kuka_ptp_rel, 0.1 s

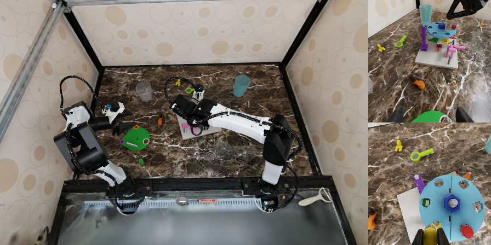R joints 59 106 89 -51 39 60, 314 -2 182, 69 -8 -72, -16 -99 -5, 17. L joints 32 92 60 -78 66 112, 268 288 181, 35 -85 -38, -92 -38 0, 58. Camera -150 43 923, 47 1 -88, -2 -100 -2

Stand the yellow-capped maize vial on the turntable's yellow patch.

R: PTP_REL {A1 0.02, A2 -0.16, A3 -0.21, A4 0.31, A5 0.06, A6 -0.03}
R: GRIP(0.0)
L: GRIP(58.6)
